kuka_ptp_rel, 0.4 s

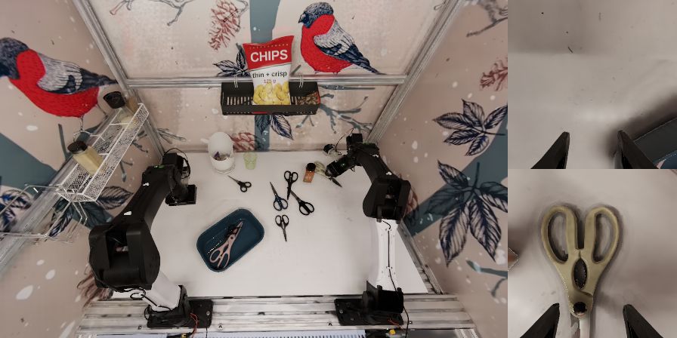R joints -6 147 135 -59 -15 -40, 569 -326 38, 33 23 -92, 58 -82 1, 56. L joints 5 96 77 -58 2 0, 350 324 123, 22 0 -98, 7 -100 2, 43. Camera -51 62 796, 64 0 -77, -1 -100 -1

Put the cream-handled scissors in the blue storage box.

R: PTP_REL {A1 0.20, A2 0.03, A3 -0.01, A4 0.11, A5 -0.14, A6 -0.20}
R: GRIP(56.5)
L: GRIP(43.8)
